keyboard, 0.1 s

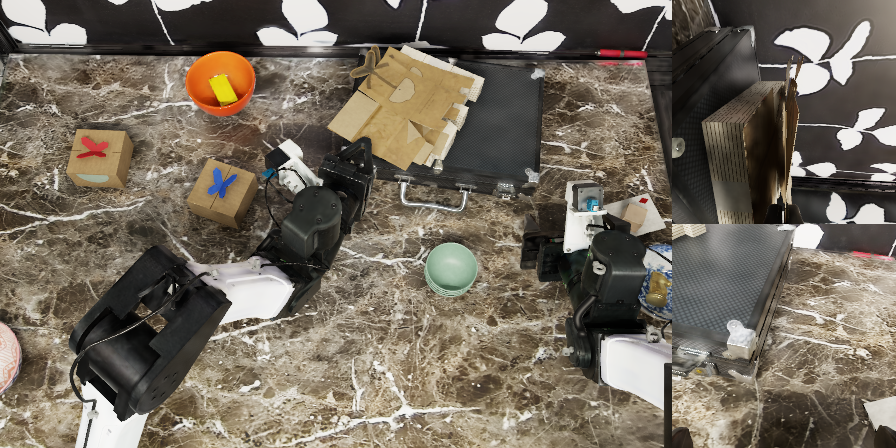R 306 868 385, 1 45 89, 100 -8 4, 93. L 23 816 476, 38 11 92, 7 -99 9, 2. Camera 939, -2 92 40, 100 2 0

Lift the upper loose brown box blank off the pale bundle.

L> x2
